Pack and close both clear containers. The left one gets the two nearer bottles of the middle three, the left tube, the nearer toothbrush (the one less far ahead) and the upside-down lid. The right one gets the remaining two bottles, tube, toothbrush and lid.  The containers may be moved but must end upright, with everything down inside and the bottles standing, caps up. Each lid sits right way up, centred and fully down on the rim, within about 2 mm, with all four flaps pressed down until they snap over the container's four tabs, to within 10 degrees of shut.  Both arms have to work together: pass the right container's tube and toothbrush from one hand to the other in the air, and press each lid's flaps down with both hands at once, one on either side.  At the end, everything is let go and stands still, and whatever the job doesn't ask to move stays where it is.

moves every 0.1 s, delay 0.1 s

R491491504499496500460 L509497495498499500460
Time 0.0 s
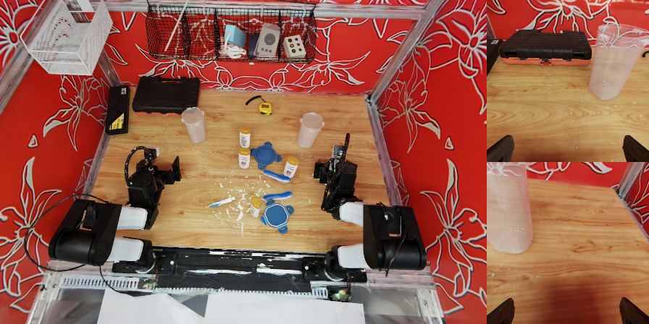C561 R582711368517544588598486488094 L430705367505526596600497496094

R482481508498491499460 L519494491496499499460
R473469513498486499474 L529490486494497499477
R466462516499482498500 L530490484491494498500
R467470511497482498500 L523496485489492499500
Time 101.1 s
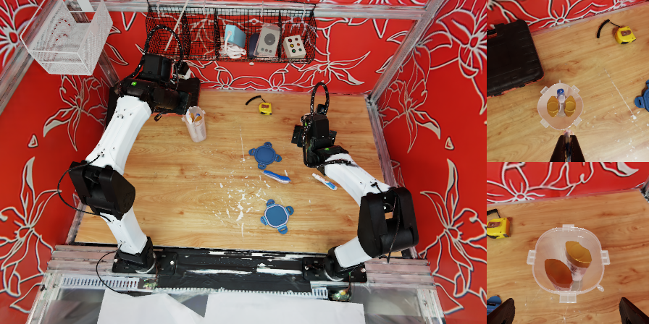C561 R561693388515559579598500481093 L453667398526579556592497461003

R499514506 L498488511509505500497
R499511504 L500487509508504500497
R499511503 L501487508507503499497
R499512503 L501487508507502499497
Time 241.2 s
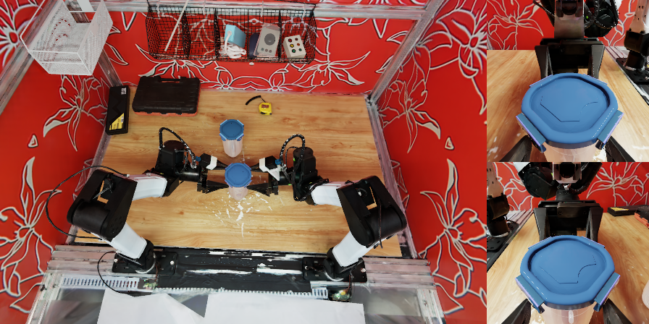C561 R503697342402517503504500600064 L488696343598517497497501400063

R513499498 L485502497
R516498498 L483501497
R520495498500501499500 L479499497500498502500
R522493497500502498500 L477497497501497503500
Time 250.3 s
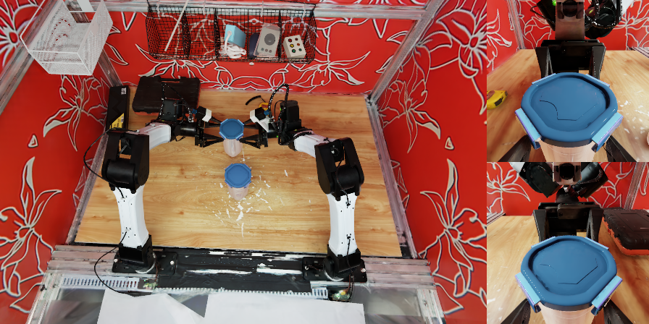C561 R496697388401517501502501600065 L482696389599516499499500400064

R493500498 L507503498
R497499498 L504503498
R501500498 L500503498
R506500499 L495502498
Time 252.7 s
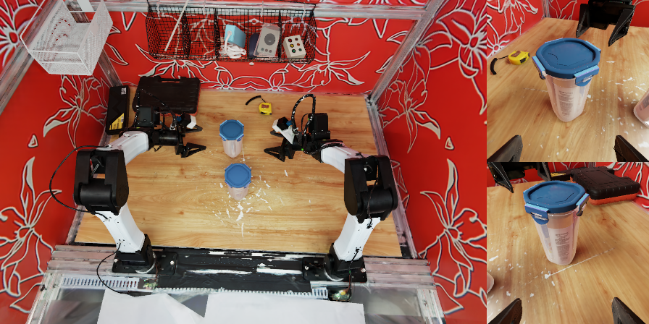C561 R522701381413540529532501595080 L464695381590537522524500403079

R512487498501504499500 L486504506499493504500
R509487499 L488504507499495503500
R508487499 L488504507500495503500
R507487499 L489504507500496502500
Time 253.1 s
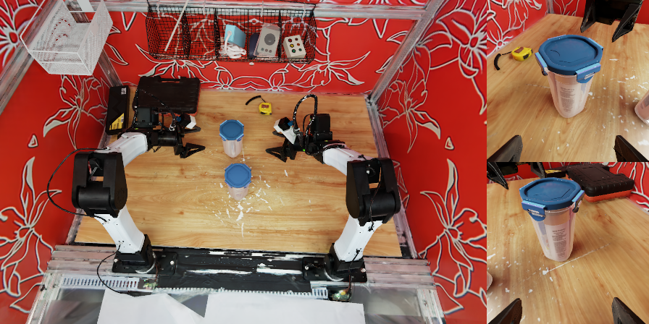C561 R524701381415541532535501594080 L463695381589539525527500404079

R507486499 L489504507500496502500
R506488499 L491503506500497502500
R503492499 L495503504
R501498499 L498502502
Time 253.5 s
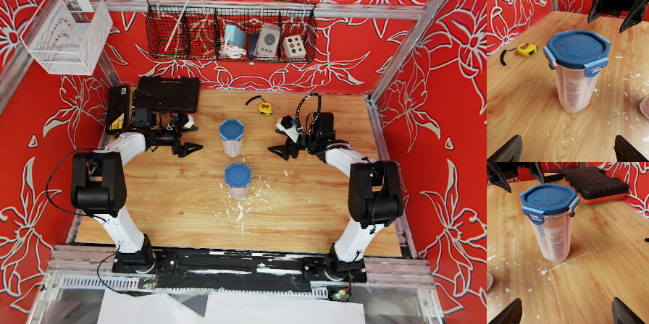C561 R526697381415541534537499593080 L461696382587541527530501405079

R499501498
hold
hold
hold
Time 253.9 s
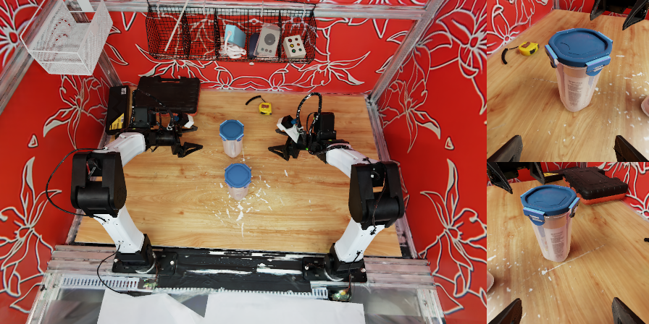C561 R526697381415541534537499593080 L461696382587541528530501405079

hold
hold
hold
hold
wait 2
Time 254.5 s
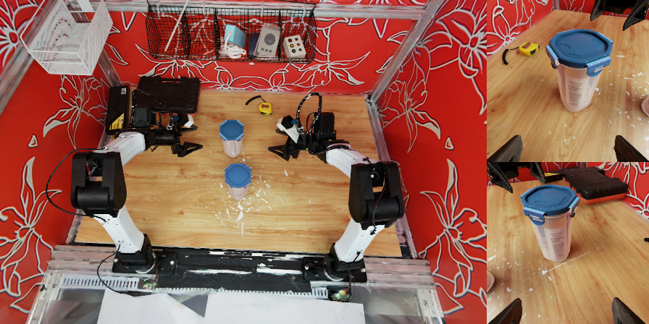C561 R526697380415541534537500593080 L461696383587541528530501405079

hold
hold
hold
hold
hold
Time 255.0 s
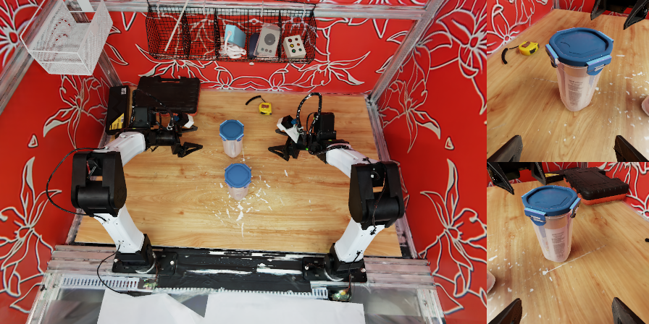C561 R526697380415541533537500593080 L461696383587541528530501405079

done
